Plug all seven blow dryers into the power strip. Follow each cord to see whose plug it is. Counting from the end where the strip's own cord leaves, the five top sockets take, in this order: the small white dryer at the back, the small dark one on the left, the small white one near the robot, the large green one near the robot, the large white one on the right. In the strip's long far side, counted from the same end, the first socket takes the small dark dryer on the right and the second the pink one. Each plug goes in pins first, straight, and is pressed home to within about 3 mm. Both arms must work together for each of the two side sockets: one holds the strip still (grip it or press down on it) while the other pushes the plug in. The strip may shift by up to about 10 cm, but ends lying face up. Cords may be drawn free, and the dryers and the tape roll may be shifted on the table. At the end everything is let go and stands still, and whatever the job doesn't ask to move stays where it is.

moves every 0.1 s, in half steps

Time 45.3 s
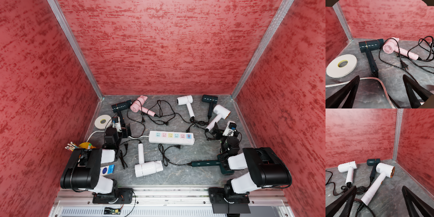C552 R598687362522510597597502477096 L435698367498533594600495504096

R473504496489494492500 L514502506491498496500
R445510489476488483500 L529504512481496489500
R424512487467482474500 L539502520475494486500
R423520485461482468500 L543494523474490484500
R433534487456486462500 L541498520470486486500
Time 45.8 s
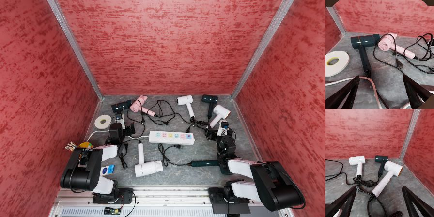C552 R585686360511519598599491490096 L442700371500544590599490505096

R436542485454486458500 L538506514466484486500
R440540483455486455500 L540510513463482489500
R443532484460486455500 L540516513462480492500
R445526483465484453500 L542526512459478498500
R445522483468482454500 L540532509458478501500
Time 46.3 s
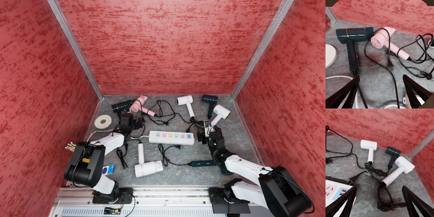C552 R570692358504538592595470508096 L452699376499559581598486512096

R446518482471482452500 L538530508460476505493
R445514485474482453500 L537528506462476505493
R445516485475480450500 L536530504463476507486
R448518486477480449500 L535534503464478509490
R448516486478478448500 L533542503466478513469
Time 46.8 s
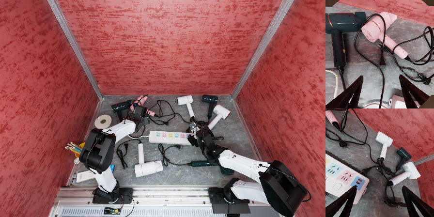C552 R555695355500551586581449530096 L464704380491574566597491523080

R449514488483478448500 L533552503467478514474
R449512488486476449500 L516540496476482514485
R451510487487476448500 L498524487485486510500
R449508488488476450489 L483506484493488508500
R448506490490476449489 L486496494498490505500
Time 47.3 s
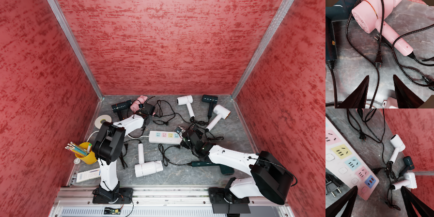C552 R540699351500561580554433551088 L469712381484582554595499530054

R448508490490474449481 L489494496500492504500
R452510488490474449487 L490492498500494504500
R471506492494482461493 L492492502500494504500
R477506494495484462477 L496492504
R479506495497484463477 L497494504
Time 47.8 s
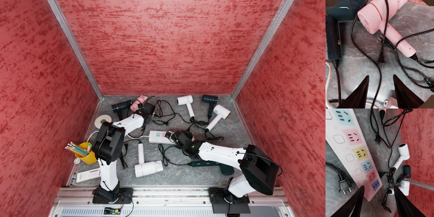C552 R531701349502565576529427562057 L468710381480582554594501533054

R470504495498484465488
R479502497498488474500 L501504497
R486498498499490476476 L502504499
R489498501500492478476 L502504499
R486498498500492478487
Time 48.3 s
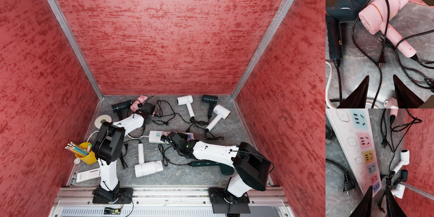C552 R526703348504566575515426565027 L467710381480582554594501534054

R484500499501492479500
R486500498501492479500
R487500500501492479500
R488498499500492482500
R494496501502496486500
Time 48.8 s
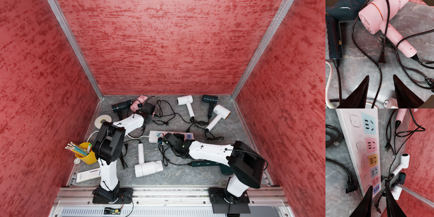C552 R523704347504567574505426567027 L467711381480582553594501534054

R498496501501498488500
R501496502502500490500
R501496502503500492500
R501496502503500492500
R501496502503500492500
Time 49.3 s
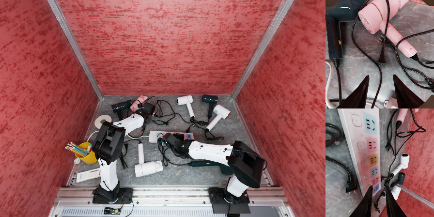C552 R522704347505567574503426567027 L467711381480582553594501534054

R499496503502500495500
R501496502
hold
hold
hold
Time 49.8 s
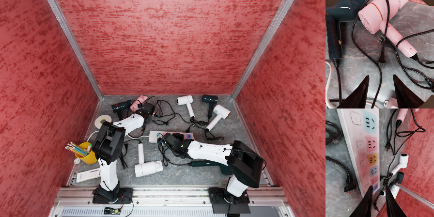C552 R523703348507566575501425566027 L467711381480582553594501534054

hold
hold
L497518517502510499500
L494534532502518499500
L494534528500516500500
L487542527498516501500
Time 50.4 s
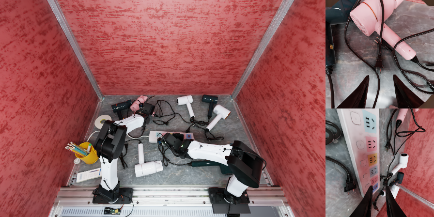C552 R523703348507566575501425566027 L468714384483582555596501529054

L488540524498516501500
L489536523499516498500
L490536516497512499500
L494532510497508499500
L494530505
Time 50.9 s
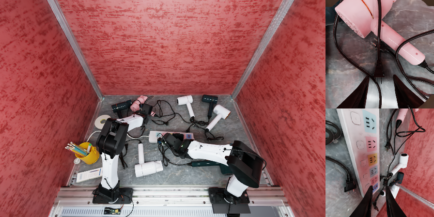C552 R523703348507566575501425566027 L467720388486582556597501523054

L495524503
L492520502
L490522503
L489526501
L488530499
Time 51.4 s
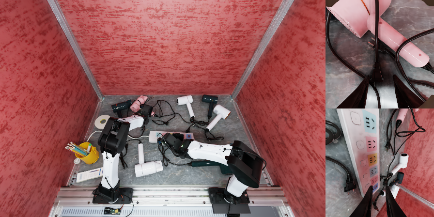C552 R523703348507566575501425566027 L468723389487581557598500522054

L487526497
L487524493
L487520491
L486520489
L486520489
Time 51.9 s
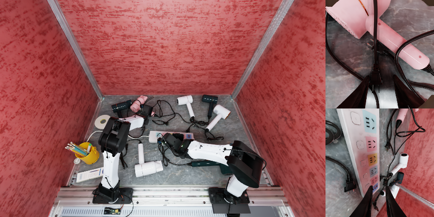C552 R523703348507566575501425566027 L468723390488581558598500521054

L486520489
L487520487
L488518486495500503500
L488516486493500504500
L490516485493500504500
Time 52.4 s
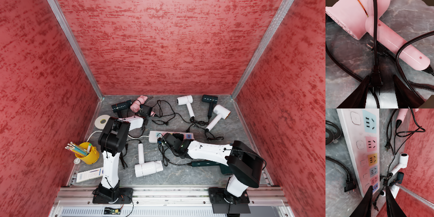C552 R523703348507566575501425566027 L468724391489580559598499520054

L490516485492498502500
L490514485492498502500
L490514485492498502500
L491514487492498502500
L491512487494498501500
L491512487494498501500
L491512487494498501500
L491512487494498501500
L491514487494498501500
L491514487492498502500
L491512487492498502500
L491512487492498502500
L491512487492498502500
L491514487492498502460
L491512487492498502460
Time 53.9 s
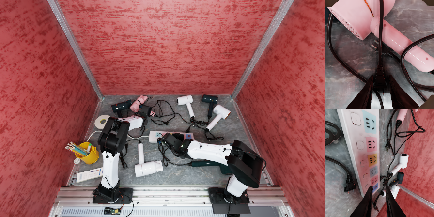C552 R523703348507566575501425566027 L465724391486580558597501522031

L504512489495502498464
L517512489496504497474
L517512489496504497474
L515512490496504497474
L515512490496504497490
L517512489496504497490
L517512489496504497490
L517512489496504497490
L515510490496504497490
L515510490496504497490
L515512490496504497490
L517512489496504497490
L517512489496504497490
L517512489496504497490
L515510490496504497490
L515510490496504497490
L517512489496504497490
L508498494497502499490
L501486497500500500490
L498460496
L496434496
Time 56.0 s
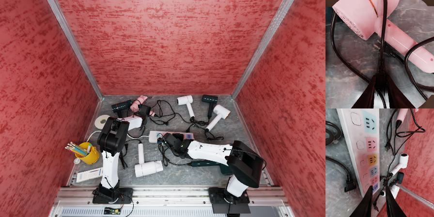C552 R523703348507566575501425566027 L464724390485581557597502523027

L486414485
L478394484
L465400480512498496490
L456410480521496496490
L476420501524498495490
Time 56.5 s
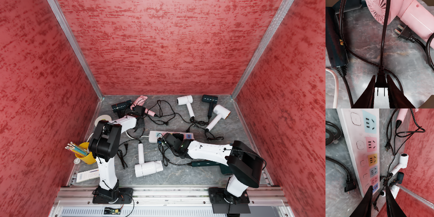C552 R523703348507566575501425566027 L455720379482587546596507525027

L479434511529498495490
L483440520531500495490
L487440522533500495490
L495446538535500494490
L505450551537500493490
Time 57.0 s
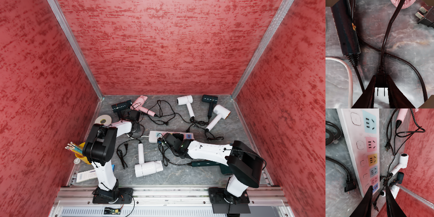C552 R523703348507566575501425566027 L448723370480588543596508528027

L508454552535500494490
L509464549531500495490
L510470546527502495490
L510476542525502496490
L511480539521502498490
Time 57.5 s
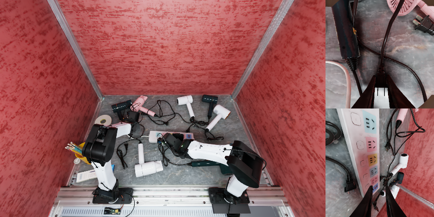C552 R523703348507566575501425566027 L447724373482585550596504528027

L510480538519502497490
L511486535517502498490
L511492530515502499490
L510496529515502499490
L511498526513502498490
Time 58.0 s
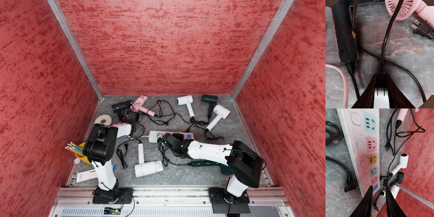C552 R523703348507566575501425566027 L447724375482583553596503529027

L511496521511502499490
L510496520510502497490
L512496519508502498490
L512496519508502498490
L511496517508502498490
L511496517508502498490
L511496517508502498490
L511496517508502498490
L511496517508502498490
L511496517508502498490
L511496517508502498490
L511496517508502498490
L511496517508502498490
L511496517508502498518
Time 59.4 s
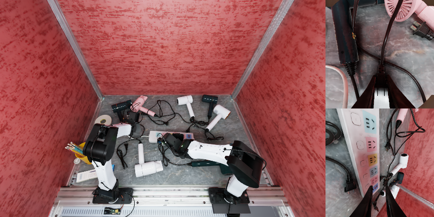C552 R523703348507566575501425566027 L447724375481582554596503528027

L511496517508502498518
L511496517508502498516
L509496513506502499500
L509496513506502499500
L507496514506502499500
L510470506506502499500
L513444498506502499500
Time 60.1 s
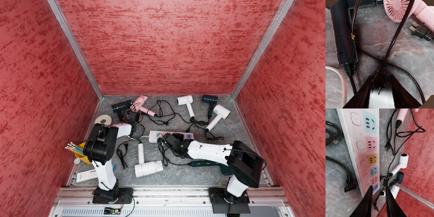C552 R523703348507566575501425566027 L448724376482582554596502528043

L515424495504506500500
L520400495504510503500
L525390514506522508500
L533380539510534511500
L539386559511546512500
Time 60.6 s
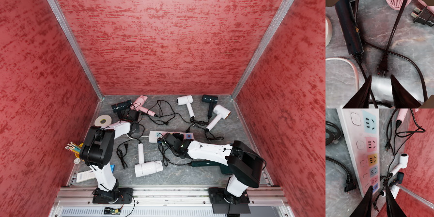C552 R523703348507566575501425566027 L447719369481588544597511520043

L540394563509552513500
L540406561507554514500
L537420560507556514500
L536434558505556515500
L535444556503558514500
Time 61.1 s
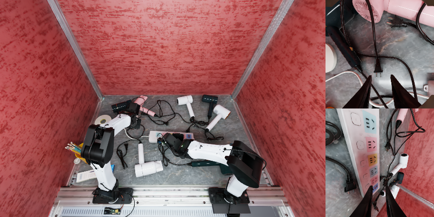C552 R523703348507566575501425566027 L451713373487591540597519488043

L539442559505558513500
L538438562506558513500
L536438563506558513500
L535440561506558513500
L535444561506558513500
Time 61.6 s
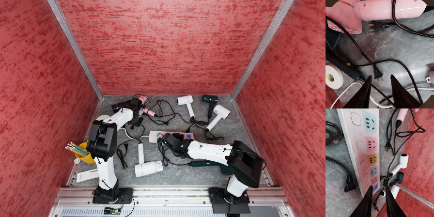C552 R523703348507566575501425566027 L455712377491594534586524455043

L534446559506558513500
L534446559507560510500
L534446559507560510500
L533446557508560507500
L534446559509560504500
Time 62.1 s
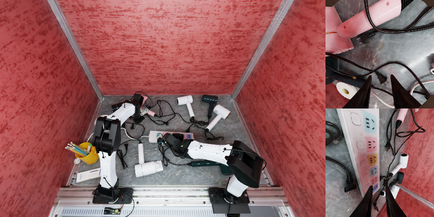C552 R523703348507566575501425566027 L457713381494596527567524430043

L533448557508560503500
L533450557508560503500
L535452556508562503500
L534454554508562503500
L535456552510562502500
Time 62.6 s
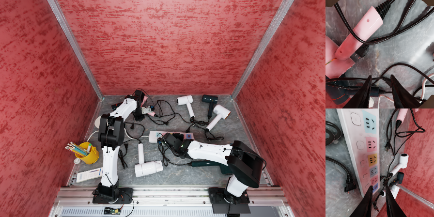C552 R523703348507566575501425566027 L460713385499598520539519410043

L534456550509562500500
L534460550507562501500
L533462553509560500500
L533468548508558498495
L530470541508554498495
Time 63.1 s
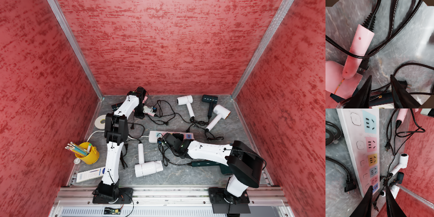C552 R523703348507566575501425566027 L463715391503599513503513401040

L528470537510546497500
L527468536511540495500
L527466536513536494500
L527466540514534493500
L526468538514532493500
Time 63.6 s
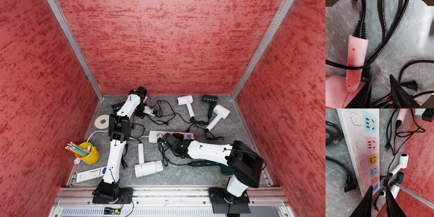C552 R523703348507566575501425566027 L464717392505600508484509402039

L524464535514526493500
L522462529514518493500
L521456528516512492500
L521454528519508493500
L521454532519506493500
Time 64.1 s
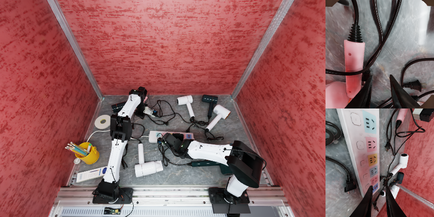C552 R523703348507566575501425566027 L465719393506600505475507403039

L521454532521506492500
L520456530519504493500
L514470520513502494500
L512470514512502496500
L508474512510502497500
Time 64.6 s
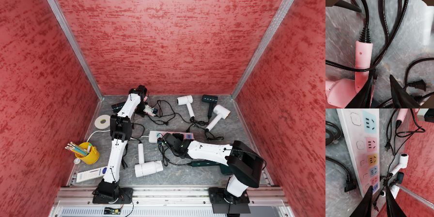C552 R523703348507566575501425566027 L466716396509599510474512404039

L504476509508500498500
L502480504
L500486500
L499494498
L500504496
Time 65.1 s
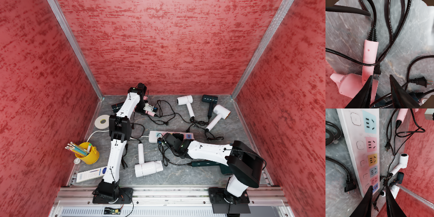C552 R523703348507566575501425566027 L467712397510598515474517405039

L499510494
L499512494
L498510496
L499504498
hold
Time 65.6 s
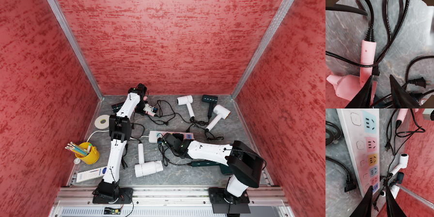C552 R523703348507566575501425566027 L467713396509599513474515405039

hold
L499518507502508499500
L496536513504514498500
L496546520505518497500
L499546525506520499500
L497530526508514498500
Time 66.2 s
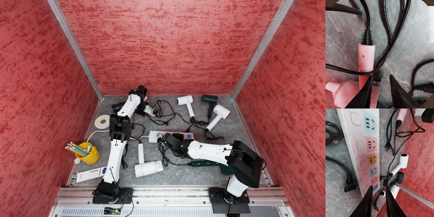C552 R523703348507566575501425566027 L467718398511598515467518407039

L498530528504510498500
L500536527
L501542524
L498552510492502502500
L496554496487500502500
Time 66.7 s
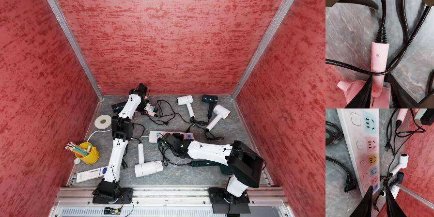C552 R523703348507566575501425566027 L469718405513597521464524410039

L493552490487500502500
L493556486488500504500
L492560484488500504500
L490562480487500505500
L489544479487500505500
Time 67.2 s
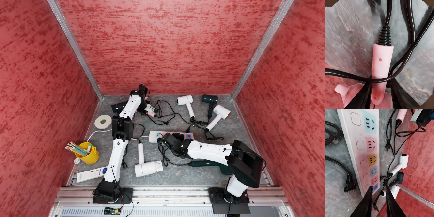C552 R523703348507566575501425566027 L469721406514597521464525410039

L489544479487500505500
L489544479487500505500
L489544479487500505500
L489544479487500505500
L489544479487500505500
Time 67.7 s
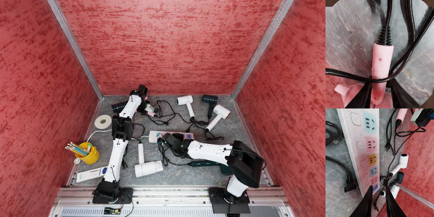C552 R523703348507566575501425566027 L469721406514597522464525410039

L489542479487500505500
L489542479487500505500
L490542480487500505500
L489542479487500505500
L489542479487500505500
L489542479487500505500
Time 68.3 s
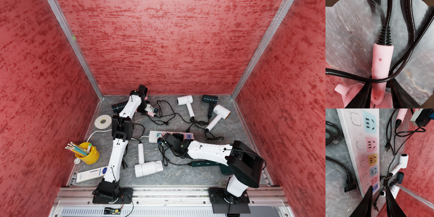C552 R523703348507566575501425566027 L469721406514597522464525410039

L489542479487500505500
L489542479487500505500
L490542480487500505500
L500500500500500500500
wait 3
L499488498
L498474496504500498500
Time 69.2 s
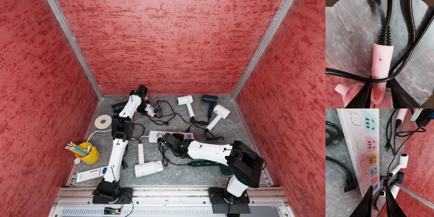C552 R523703348507566575501425566027 L469721406514597522464525410039

L496462493
L494452487
L489450479498500501500
L482452469495500503500
L478460466492500502500
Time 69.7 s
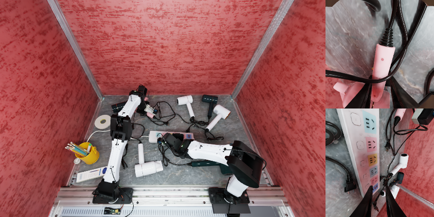C552 R523703348507566575501425566027 L468719402513597518464522410039

L476470461490500503500
L479484472495500503500
L481496480
L486508489
L486520494
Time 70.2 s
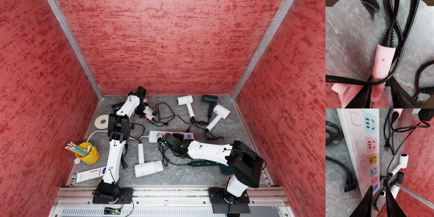C552 R523703348507566575501425566027 L467720398513598517463520409039

L486516494
L485510492
L485502492495498503500
L485502492495498503500
L487502500495498503500
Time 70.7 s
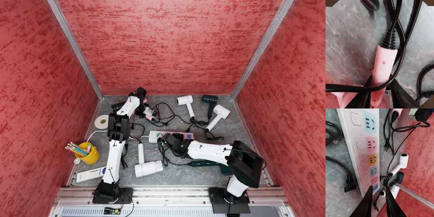C552 R523703348507566575501425566027 L467721398514598517462521410039

L490504507495496503500
L491504509
L496506515
L500506518
L503506523
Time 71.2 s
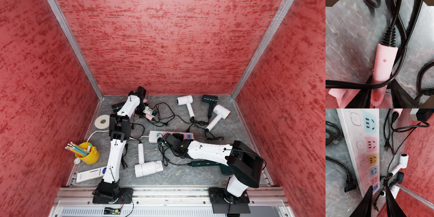C552 R523703348507566575501425566027 L467721399513598514463518409039

L504506525
L504508525
L505508522
L504508516
L502508513
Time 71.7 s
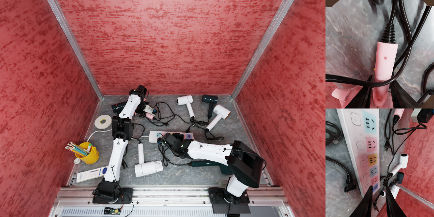C552 R523703348507566575502425566027 L467721401513598513463517409039

L501508511
L502508513
L502508513
L502508513
L502508513
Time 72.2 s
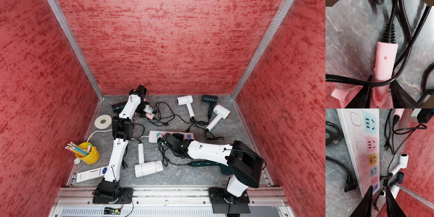C552 R523703348507566575502425566027 L467721401513598513463517409039

L501508511
L502508508
L500508504
L499506503
L499508503
